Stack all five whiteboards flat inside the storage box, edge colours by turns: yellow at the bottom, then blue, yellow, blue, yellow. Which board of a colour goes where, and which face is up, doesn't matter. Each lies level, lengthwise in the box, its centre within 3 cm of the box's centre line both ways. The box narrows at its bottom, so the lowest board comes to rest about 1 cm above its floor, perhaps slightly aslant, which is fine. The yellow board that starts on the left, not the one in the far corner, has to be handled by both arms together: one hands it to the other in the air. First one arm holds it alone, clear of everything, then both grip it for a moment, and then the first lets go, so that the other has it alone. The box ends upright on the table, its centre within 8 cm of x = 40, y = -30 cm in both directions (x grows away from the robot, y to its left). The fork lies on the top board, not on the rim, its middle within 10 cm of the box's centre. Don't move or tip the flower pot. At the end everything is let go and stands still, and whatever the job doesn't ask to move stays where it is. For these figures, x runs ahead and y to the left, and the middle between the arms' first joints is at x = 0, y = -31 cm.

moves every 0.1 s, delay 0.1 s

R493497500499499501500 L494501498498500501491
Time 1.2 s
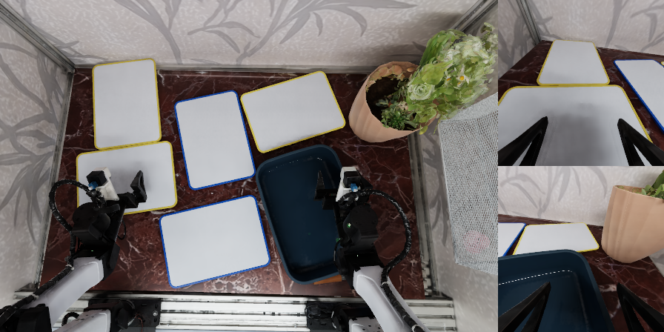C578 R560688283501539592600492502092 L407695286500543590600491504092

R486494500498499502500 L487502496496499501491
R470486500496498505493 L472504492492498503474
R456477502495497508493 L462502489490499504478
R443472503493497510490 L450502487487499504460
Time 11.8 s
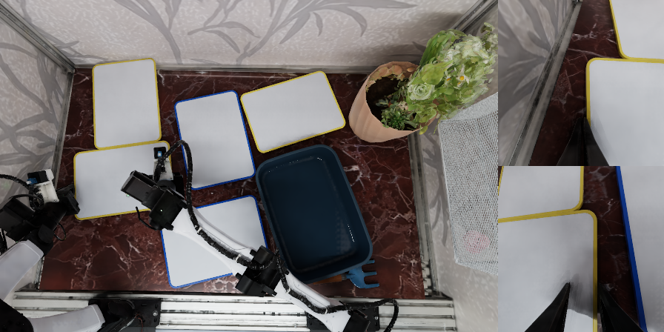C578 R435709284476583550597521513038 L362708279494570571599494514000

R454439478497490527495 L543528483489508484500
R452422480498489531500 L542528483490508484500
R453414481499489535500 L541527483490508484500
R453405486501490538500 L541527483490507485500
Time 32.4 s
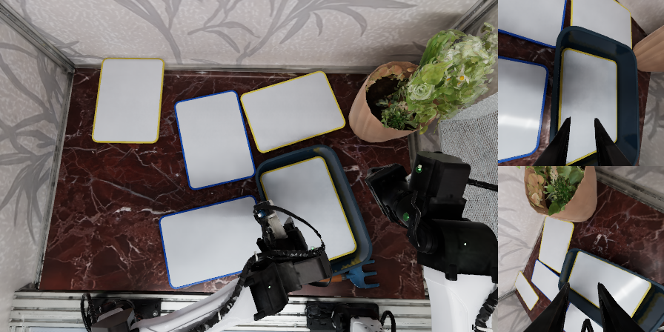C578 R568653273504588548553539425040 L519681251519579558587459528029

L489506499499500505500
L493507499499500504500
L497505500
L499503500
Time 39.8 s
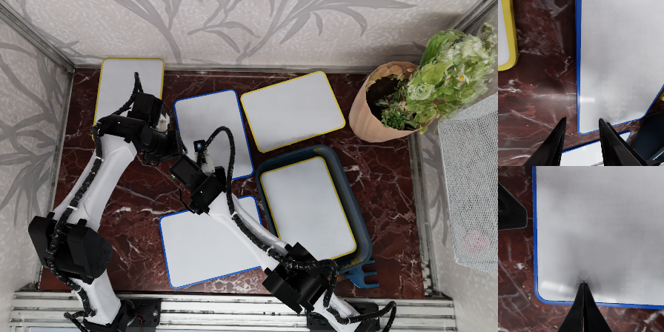C578 R468709284490592537598503519000 L445701302526596504594473522040

R507533466488499495500
R509533467487499495500
R510533466487499495500
R510533465487499495500
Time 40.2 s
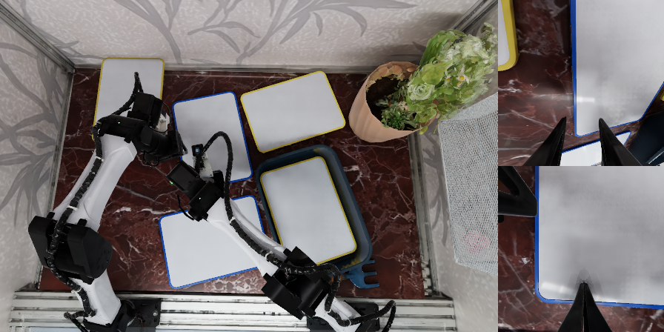C578 R467709282489592539598504520000 L445701302526596504594473522040

R510532462487499494500
R510532465487499494500
R511531468487499494500
R513531471487500494500
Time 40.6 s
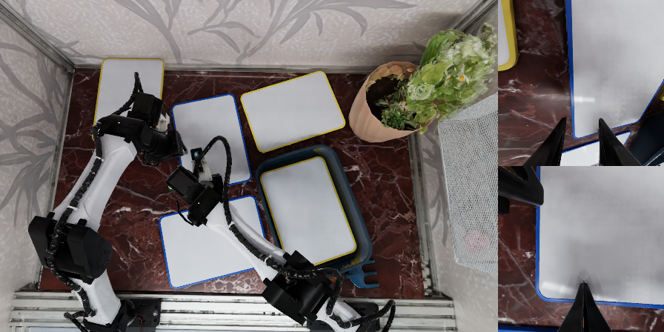C578 R466709279488592539598504520000 L445701302526596504594473522040

R513532473487500494500
R500500500500500500500
hold
R501501498
R500502498
R500502498
R500502498
R500502498
R500502498
R500502498
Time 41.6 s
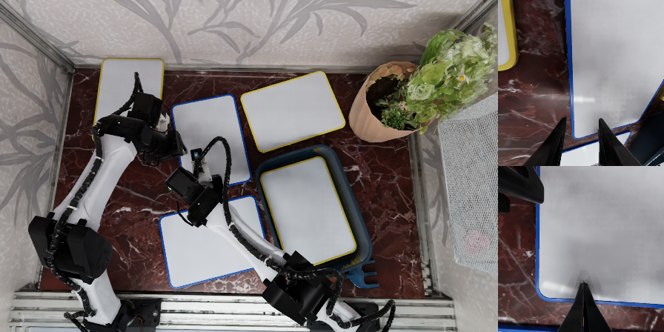C578 R466709279489592538598504520000 L445701302526596504594473522040

R500502498
R500501498
R500501498
R500502498
R500501499
R500501499
R500501499
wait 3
R501497500 L499500503
R501494500 L498500507
R506484506 L497500512
R510475514502501501500 L495500513500501500500
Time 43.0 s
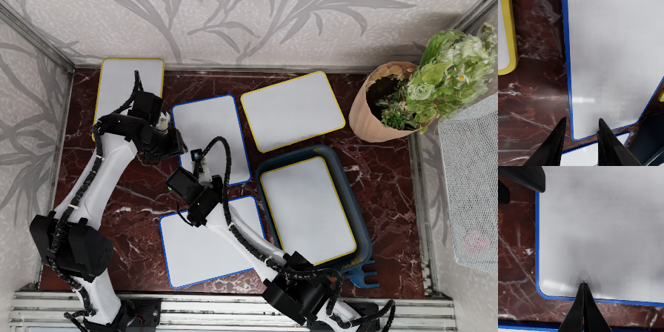C578 R466708278489592537598504520000 L445701304527596505594473521040

R521466530505501503500 L493501511
R532460544507501504500 L491501508498501501500
R544458559510502504500 L492501503
R549457566512502505500 L494501500
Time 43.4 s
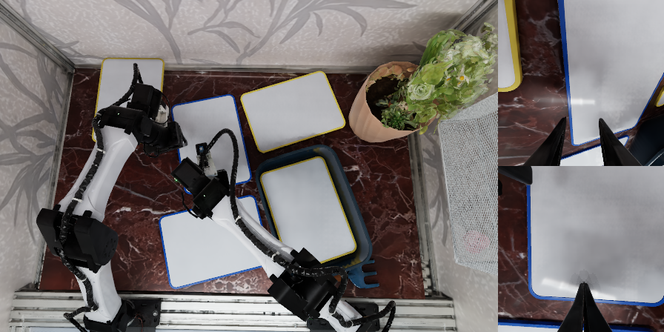C578 R472705284490593535598504520000 L444700309527596506594473520040

R548466567514500505500 L496501496
R544474568516499505500 L496501496
R539484564516498505500 L496501498
R535491559516498504500 L496501498
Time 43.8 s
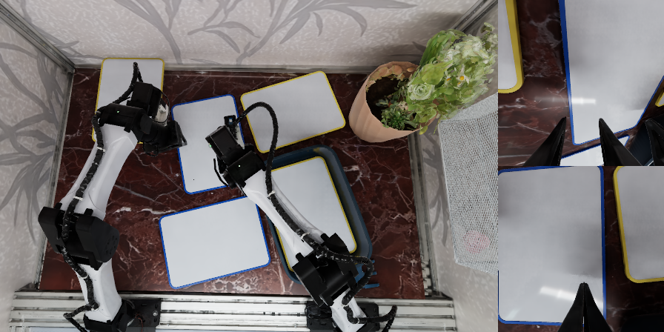C578 R490701302489590542599504516000 L444700309526596505594473519040

R525496547514497503500 L497501499
R517500537512497502500 L498501499
R507502525509498501500
R503503517506499501500
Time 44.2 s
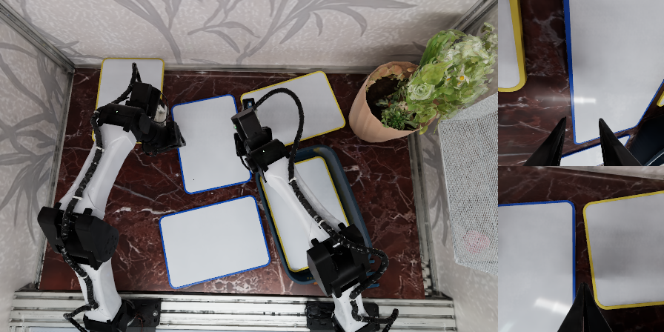C578 R500700315487585551598505517000 L443701308526596504594474520040

R500504511505499501500
R501502510504500501500
R501501510504500501500
R502501510504500501500
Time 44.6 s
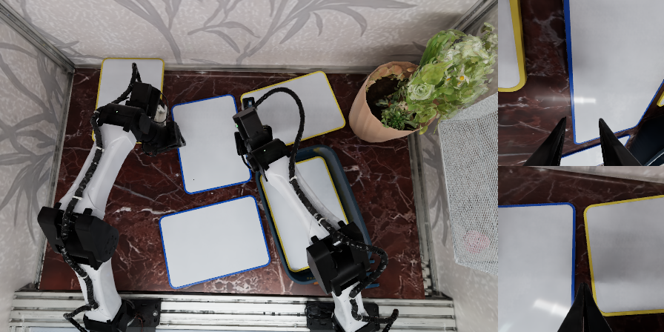C578 R499701315486585551598505518000 L443701308526596504594474520040

R501501508504500500500
R501501505
R502501503
R502501502
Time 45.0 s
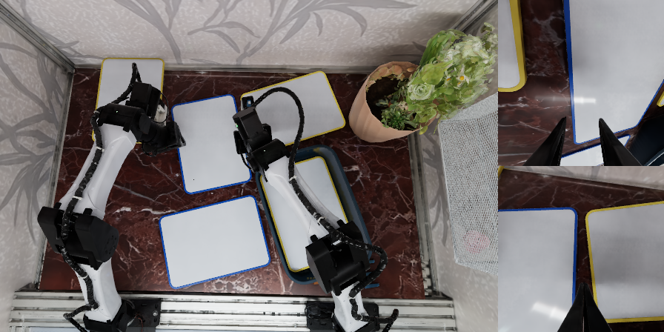C578 R498701317485583553598506519000 L443701308526596504594474520040

R503501501
R503501501
R503501500
R502500500
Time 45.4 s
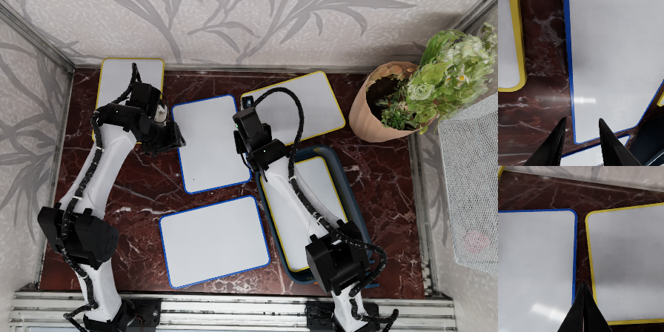C578 R498701317485583554598505519000 L443701308526596504594474520040

R502500500
hold
hold
hold
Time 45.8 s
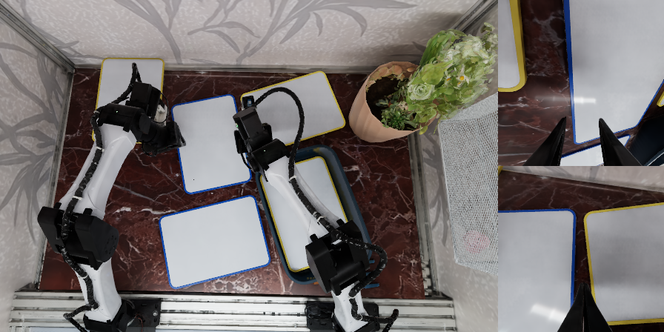C578 R499701318486583554598505519000 L443701308526596504594474520040

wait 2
R500506499 L500506500500500501500
R498513500 L501513500499500503500
R498524500 L501522500499500504500
R496531501499500500500 L503528501499500505500
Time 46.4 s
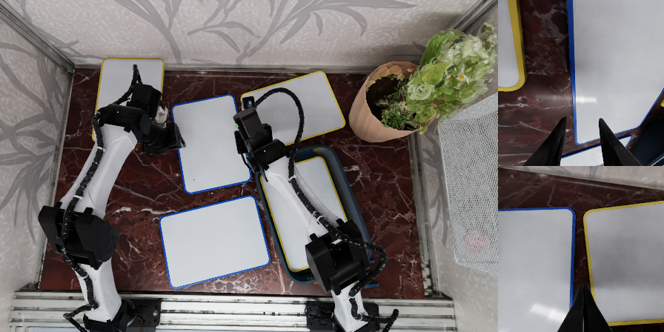C578 R499703317486583554598504519000 L443702308525597502595475520040

R497530500498500500500 L501529500499500504500
R496523500 L502526500
R496518500499500501500 L503521501500500501500
R498524496497500500500 L503519502
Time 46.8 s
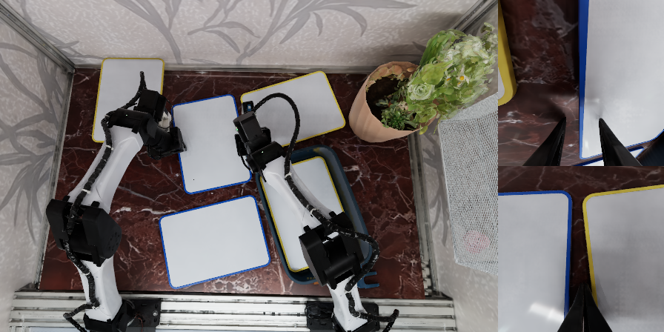C578 R499710318487584553598504519000 L442710307522598500596479521040

R498528492495499499500 L509518502
R498531488494499498500 L510516503501500499500
R495530486493499499500 L514514504501500498496
R493530484492498499500 L518512505
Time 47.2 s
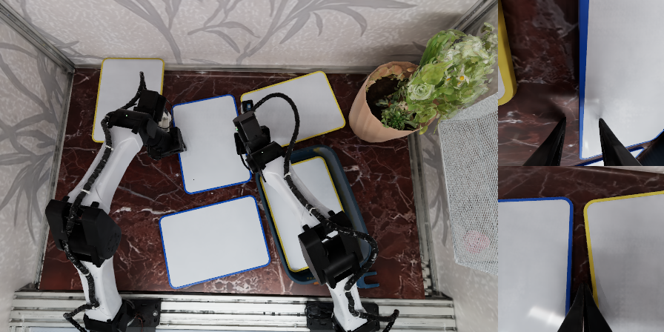C578 R498710319486582555598505519000 L442710307521598501595479521040

R493529483492498499500 L520510505501501497500
R493528482491498499500 L521510505501502496500
R490527481492497499500 L521510505501502496500
R488526481492497500500 L520509504501501495500
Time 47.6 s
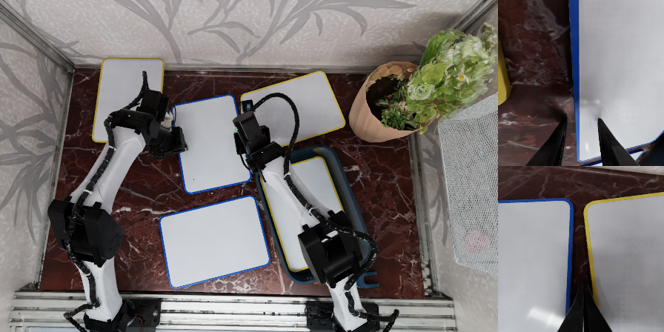C578 R498710319486582555598505519000 L443710307521598502596479520037

R486525480492497500500 L520508504500501495500
R485525480491496500500 L519509503500501495500
R485525480491497500500 L518509503500501496500
R486525480491497501500 L516510502500501496500
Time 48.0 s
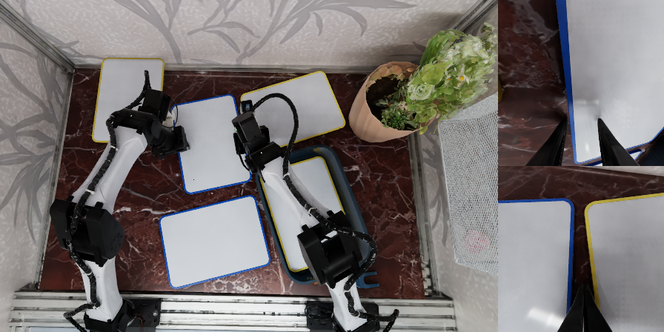C578 R497710319486582556598504519000 L445710308522597503596478519037

R488525480491497501500 L515509501499501496500
R489525480491497501500 L515508501499501496500
R500500500500500500500 L500500500500500500500
hold
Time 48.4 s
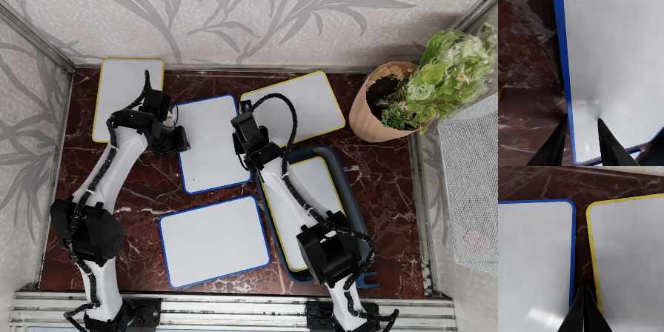C578 R497710319486582556598504519000 L445710308522597503596478519037

hold
L502500499
L503500499
L502500500
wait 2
R497504497498499500500 L503503500
R495507494497498501500 L505505500
R490512490494497501500 L509509499499500498500
R485518485492495502500 L514513498499501497500
R478520481491493503500 L522511500500502494500
R475522477490492504500 L529510502501503492500
R474521477490491504500 L534501504503504489500
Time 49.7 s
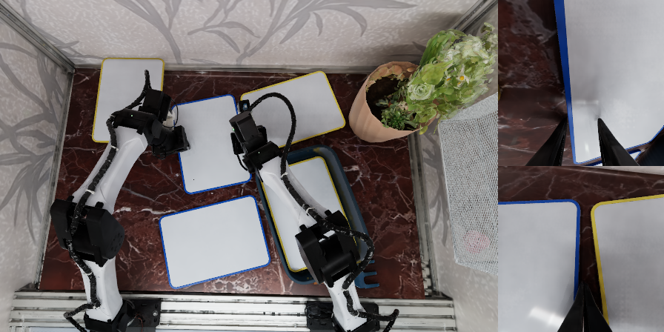C578 R495710319483582555598506520000 L445710308522597503595477520037

R472520476490491505500 L539492506504504486500
R471520476490491505500 L540478507506505482495
R471520476491491506500 L541464508507505479495
R471520476491491506500 L541451508509505475494
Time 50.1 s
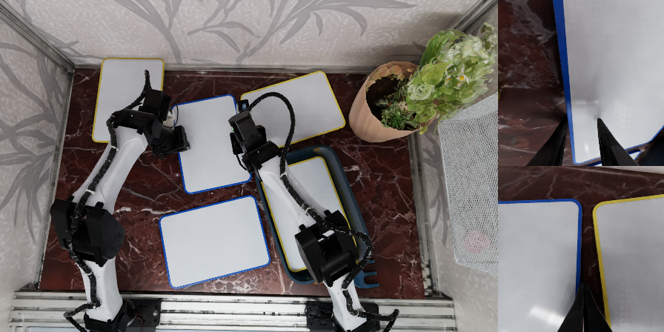C578 R495710319484582555598506520000 L445710308523597503595477520034

R472520477491491505500 L542437509511505471500
R473519477491491505500 L541428509514505466500
R474518478492492505500 L541420509517505464500
R476518479492492505500 L539422507519504462500
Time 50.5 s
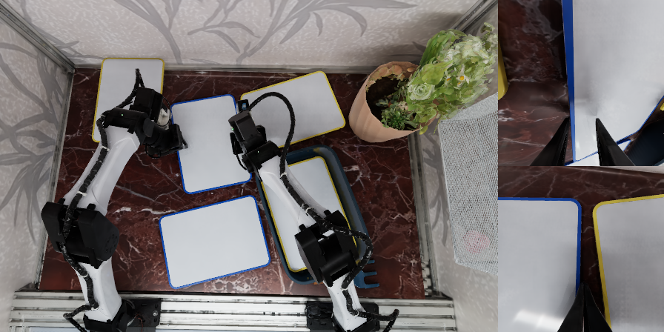C578 R495710319484582555598506520000 L445703308535594505591465523032

R478518480492493504500 L536428508519504461500
R481517482493494504500 L533437508519503461500
R484517483493495503500 L528442509519501462500
R487517484493495502500 L525448510518500464500
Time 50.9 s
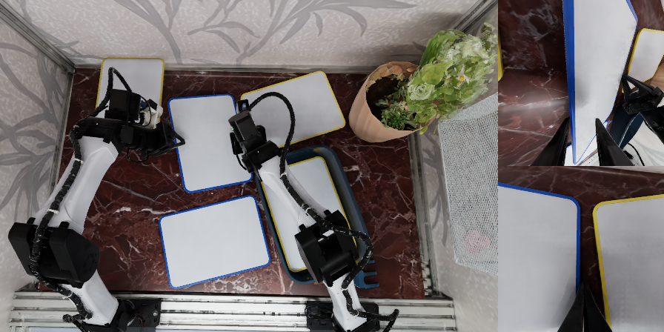C578 R495710319484582555598506520000 L446693307556581516578442521031

R491516485493496501500 L523449511519499466500
R493516486494497501500 L523455512518500468495
R496517487494498500500 L524460513518500470495
R498517488494498499500 L525466513518501473491
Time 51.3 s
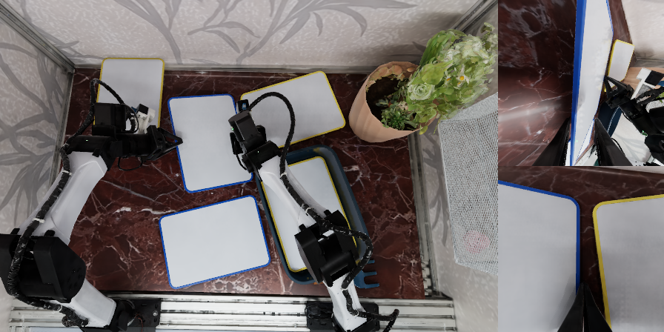C578 R495710319484582555598506520000 L447692307569568525564426523028

R500516489494499499500 L522471512517501476493
R502514490494500499500 L516472512516501481485
R504512492495500498500 L511472513515501485488
R508505494496501498500 L506472512514502489489
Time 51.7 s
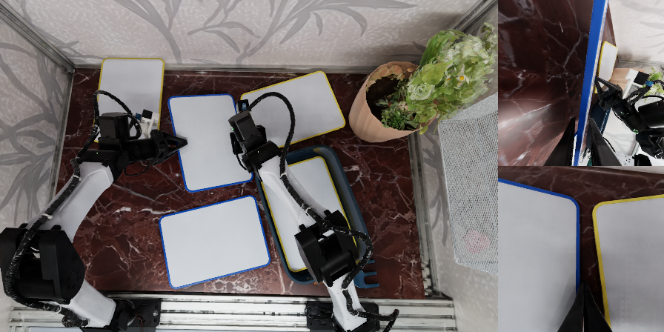C578 R495710320484582555598506520000 L451695308579553530549416521014

R511497496497501499500 L502478509511501492494
R518485495497502499500 L495478505508500493491
R523472494496502499500 L489481500504499494494
R536458485495504498500 L481467496503499492494
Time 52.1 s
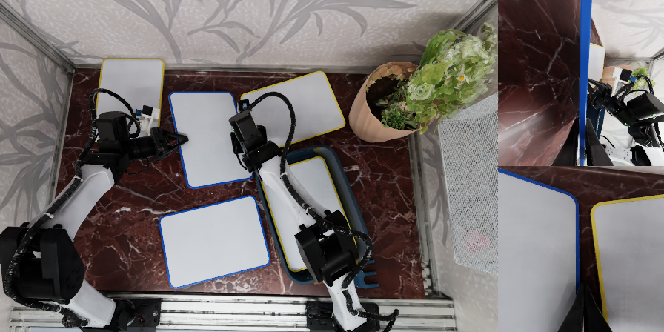C578 R496710319485583554598505520000 L452691310583545533543411511006

R546444480494506497500 L476454492504499490494
R555431473495508498500 L482437483504500491494
R556423471496509499500 L492422475505502492495
R560428464495510499500 L513410465507505494494
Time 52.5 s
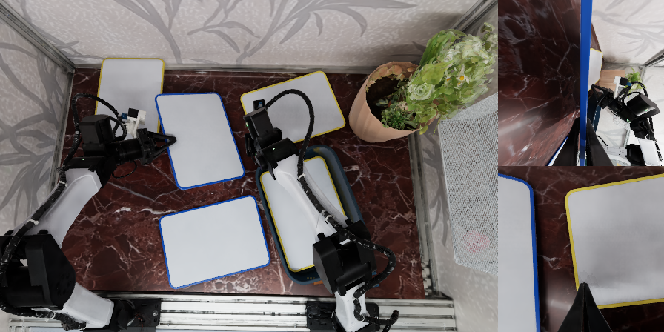C578 R509701312491588546599503513000 L444687308583543536539410518006

R562436460493510499500 L526407457508507497494
R564446455491511499500 L541421447506507499494
R565451453490511500500 L548439442504505501494
R565454451490512500500 L552458441502502502494
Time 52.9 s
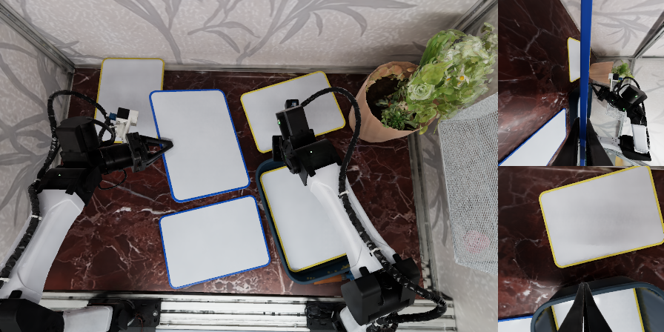C578 R528685302498592539600501503000 L451665296584542534540409512006

R565456449490511501500 L551466445503499503495
R565460447489511501500 L553469451505496501494
R565463445489511502500 L554468457508494500494
R560470447489509502500 L557468463510492496494
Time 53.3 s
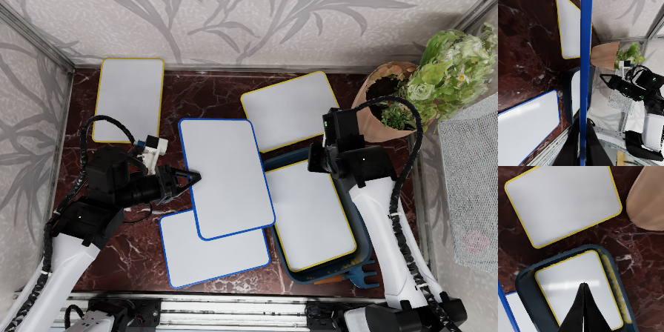C578 R549675289502596528599501488000 L470661275582549528547413514006

R555475448490508502500 L559466470512491493494
R541480457493505502500 L562467477512489489494
R530483465495503502500 L564466482513488485495
R515484477 L563472489512487482495
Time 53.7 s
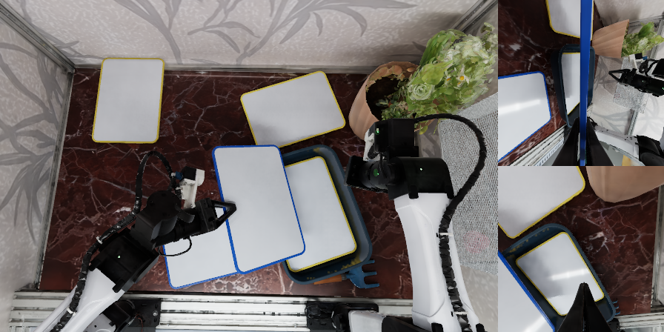C578 R566671277503599516597501476000 L490663258580553529551415513006

R505485486 L562480495511487479494
R501485491502498501500 L556495503509487479494
R500485493503499500500 L550503507509488479494
R501485494504499500500 L540496511509490478494
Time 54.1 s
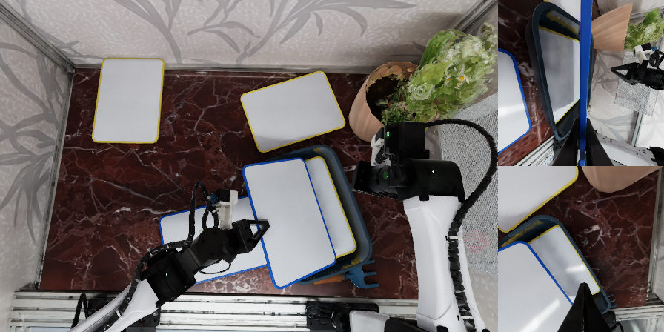C578 R569671274502599512597501476000 L509673249580549534547413514006

R501485495504499500500 L533486513510492477494
R501486495504500500500 L524466514511494478494
R501490496 L518454513511495479494
R501496498 L513451510510497481494
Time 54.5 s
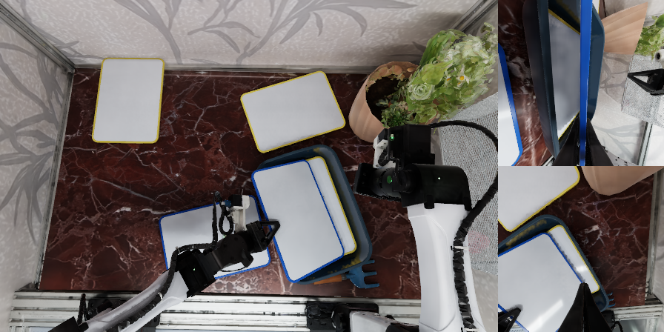C578 R569668272502599515597502477000 L515684250580546539543411516006

L511454508509498483494
L509459506508499486494
L508462505507499487494
R500502501 L508465505507499488495
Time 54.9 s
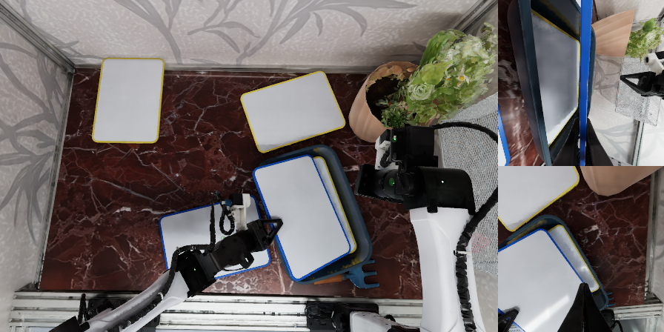C578 R569667272502599516597502477000 L517681251582540542538409514006

L507467504506499489494
L506471503505500491494
L504476502504500493494
L503482502503500495494
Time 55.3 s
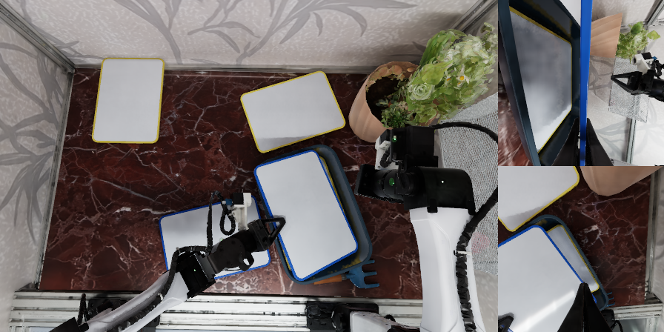C578 R569667272502599516597502477000 L518676252584534544532406512006

L502489501502500497494
L502496501
hold
hold
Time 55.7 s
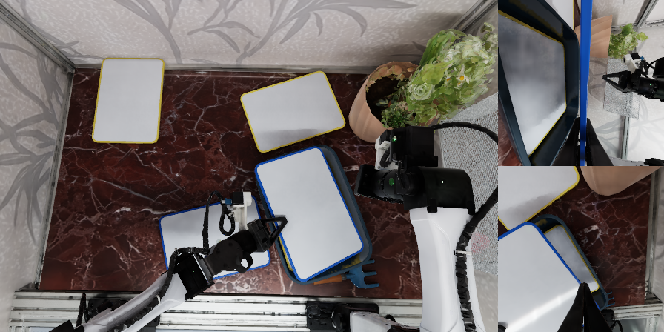C578 R569667272502599515597502477000 L518672252585530544528405510006

hold
hold
hold
L500503500
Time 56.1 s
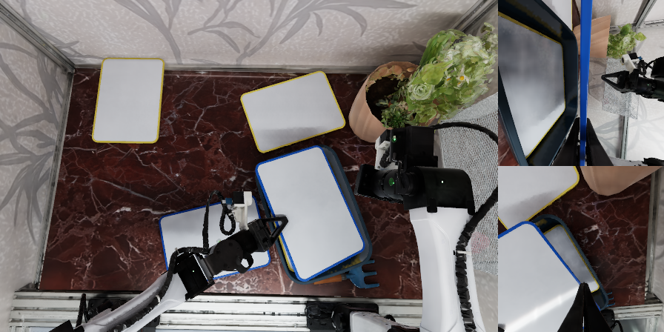C578 R569667272502599516597502477000 L519672252585529544528404509006

L500503500
L499503500
L499503500
L499503500
L499503500
L499503500
L499503500
L499503500
L499503500
L502511500499501501494
L505519500498502502494
L510534499497504503495
L514548499497506504494
L515545499498506503495
L514535499499505501495
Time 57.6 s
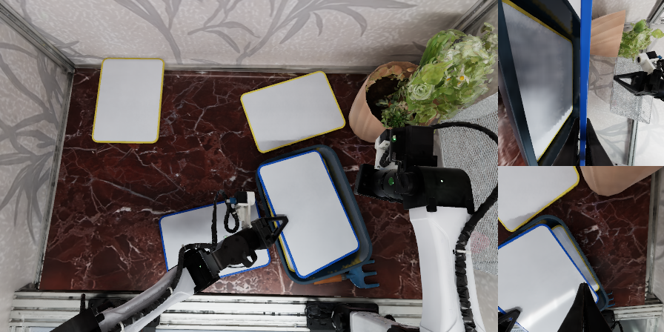C578 R569667272502599516597502477000 L520683253584535542533407512006

L513518500501504497494
L512509501502503496494
L508507500500503500514
L505504498499502505500
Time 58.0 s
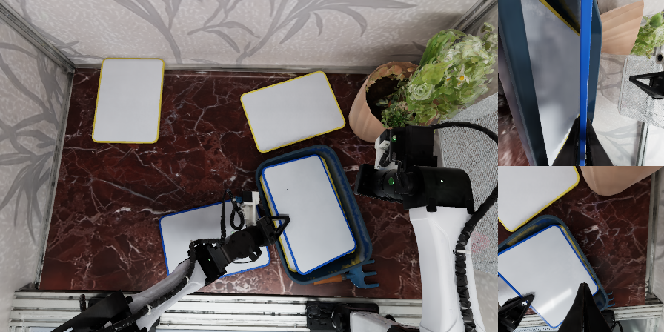C578 R569667272502599516597502477000 L523690253584536540534407512007

L502504497496502513514
L497510495493502522500
L491515492490502529508
L486519491488501534506
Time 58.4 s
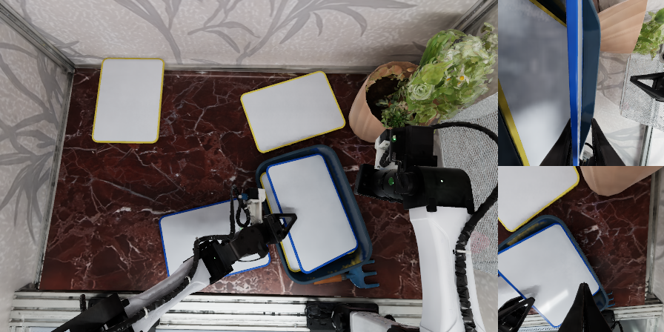C578 R569667272502599516597502477000 L526687254582542539540409513022

L480529490487501539506
L474538488485500544500
L471546487485500546500
L469556486483500549500
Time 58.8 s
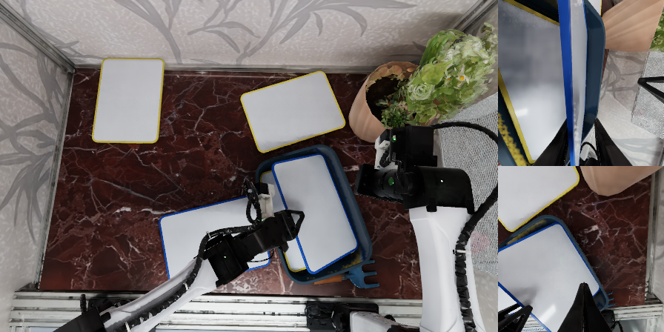C578 R569667272502599516597502477000 L529680255568565534562424519029

L464557485484500545500
L460550483485500541500
L457531481488500532500
L459512482491500526500
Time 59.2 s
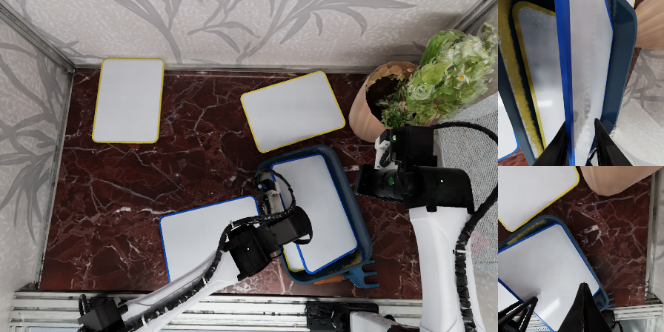C578 R569667272502599516597502477000 L525686254547584527581447526029

L463501484493500520500
L468495486494501516500
L473499487495501513500
L476505488496501512500
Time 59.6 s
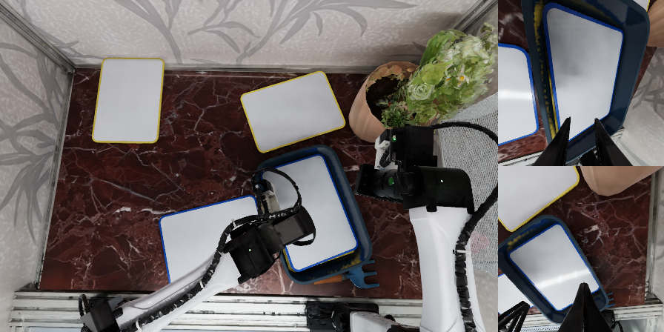C578 R569667272502599516597502477000 L522682253540588525585454527029

L477510489496500511500
L479511490496500510500
L481510491497500509500
L482510491497500509500
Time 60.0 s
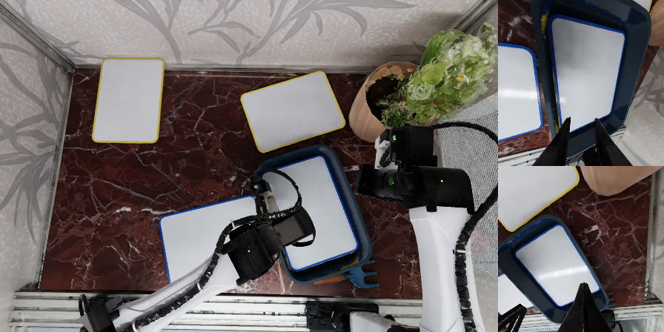C578 R569667272502599516597502477000 L520681252538589523586456527029

L483509492497500508500
L486509493497500507500
L489508495498500505500
L493507497499500504500
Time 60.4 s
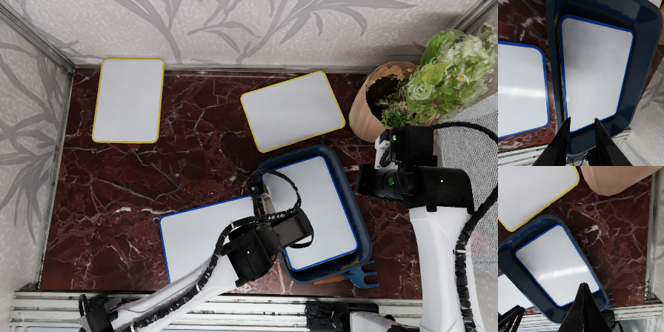C578 R569667272502599516597502477000 L517682251534591522588461528029

L496504498
hold
hold
hold
